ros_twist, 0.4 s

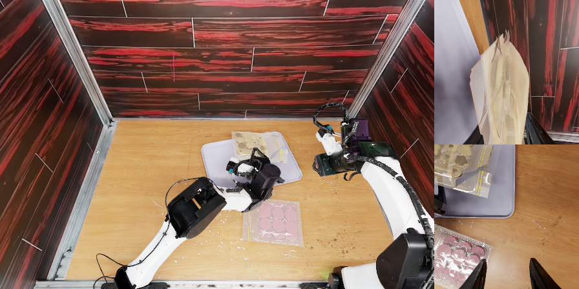R 343 -290 204, 46 11 -88, 24 -97 1, 45. L 460 -93 108, 99 4 -15, 16 -14 98, 36. Camera -126 52 899, 63 0 -78, 0 -100 0

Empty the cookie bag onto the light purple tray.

right_twist: {linear: {x: 0.000, y: -0.001, z: 0.001}, angular: {x: 0.00, y: 0.00, z: 0.00}}
right_gripper: {position: 0.046}
left_twist: {linear: {x: 0.001, y: 0.001, z: -0.001}, angular: {x: 0.01, y: 0.00, z: 0.01}}
left_gripper: {position: 0.031}
